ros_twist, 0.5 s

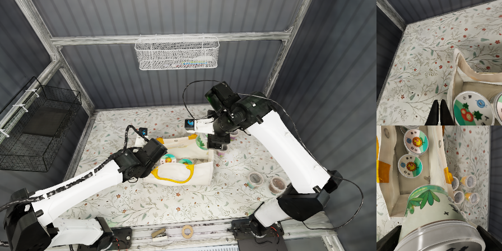R 261 -125 323, 38 24 -89, 93 -11 36, 85. L 286 168 203, 76 29 -58, 9 -93 -35, 5. Camera -115 -22 825, 64 -4 -76, -7 -100 -1

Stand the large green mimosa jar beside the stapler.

right_twist: {linear: {x: 0.040, y: -0.136, z: -0.013}, angular: {x: -0.10, y: -0.04, z: -0.04}}
right_gripper: {position: 0.078}
left_twist: {linear: {x: 0.000, y: 0.000, z: 0.000}, angular: {x: 0.00, y: 0.00, z: 0.00}}
left_gripper: {position: 0.000}
